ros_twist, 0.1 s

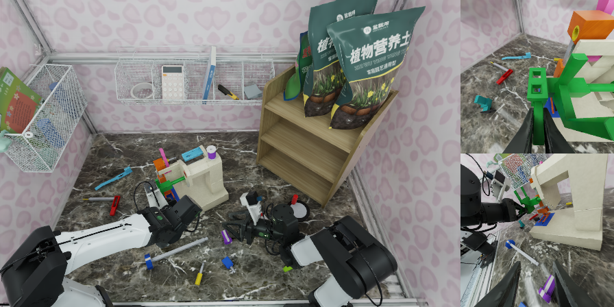R 248 -49 110, 34 92 -17, 80 -38 -46, 49. L 300 181 130, 75 42 -50, 49 -87 0, 12. Camera -122 -55 879, 64 0 -77, -1 -100 -1

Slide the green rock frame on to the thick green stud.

right_twist: {linear: {x: 0.000, y: 0.000, z: 0.000}, angular: {x: 0.00, y: 0.00, z: 0.00}}
right_gripper: {position: 0.049}
left_twist: {linear: {x: 0.010, y: -0.020, z: 0.003}, angular: {x: 0.00, y: 0.00, z: 0.00}}
left_gripper: {position: 0.000}
